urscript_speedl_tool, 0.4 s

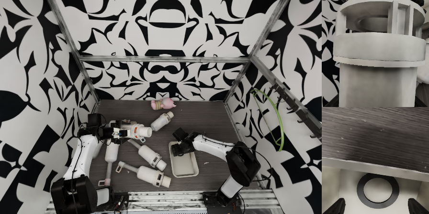R 159 864 365, -6 98 19, 97 1 26, 80. L -158 673 394, 79 47 40, 7 58 -81, 72. Camera 900, 3 76 65, 100 -4 0

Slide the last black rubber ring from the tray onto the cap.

speedl(in_tool([-0.005, 0.001, 0.016, 0.00, 0.00, 0.01]), a=5) # right
rq_move(21) # right
speedl(in_tool([0.000, 0.000, 0.000, 0.00, 0.00, 0.00]), a=5) # left
rq_move(87) # left
